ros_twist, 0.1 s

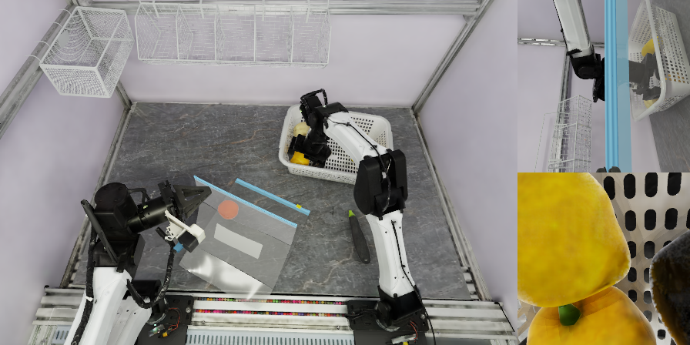R 459 -102 42, 4 21 -98, -27 -94 -22, 79. L 217 160 266, 49 -87 -8, -9 4 -99, 3. Camera -87 29 845, 53 1 -85, 3 -100 0

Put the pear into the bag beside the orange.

right_twist: {linear: {x: 0.000, y: 0.000, z: 0.000}, angular: {x: 0.00, y: 0.00, z: 0.00}}
right_gripper: {position: 0.079}
left_twist: {linear: {x: 0.000, y: 0.000, z: 0.000}, angular: {x: 0.00, y: 0.00, z: 0.00}}
left_gripper: {position: 0.000}
